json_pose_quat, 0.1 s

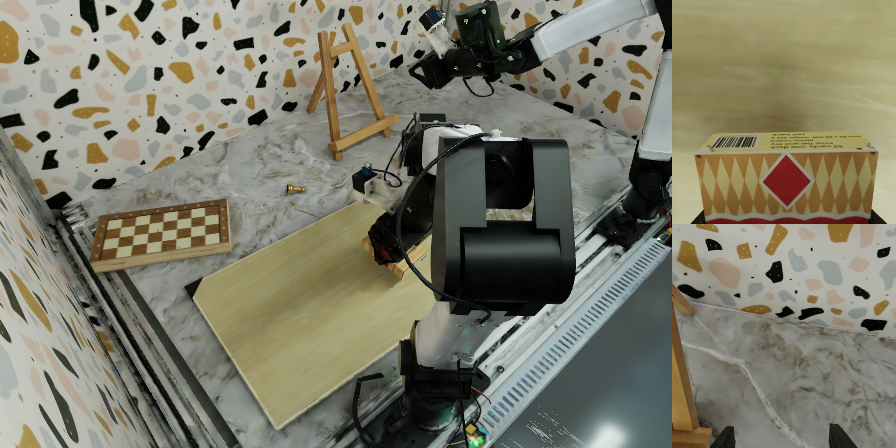R 500 -196 168, 91 -5 -40, 4 -98 21, 50. L 206 173 73, 29 4 -96, 11 -99 -1, 66. Camera -136 583 637, 55 -46 -70, -64 -77 0
{"right": {"position": [0.500, -0.196, 0.168], "rotation": [0.079, 0.834, 0.075, 0.540], "gripper": 0.050}, "left": {"position": [0.206, 0.173, 0.073], "rotation": [0.013, -0.987, -0.051, -0.149], "gripper": 0.066}}

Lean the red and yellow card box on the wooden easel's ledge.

{"right": {"rotation": [0.079, 0.835, 0.075, 0.540]}, "left": {"position": [0.282, 0.135, 0.099], "rotation": [0.010, -0.956, -0.043, -0.290], "gripper": 0.060}}
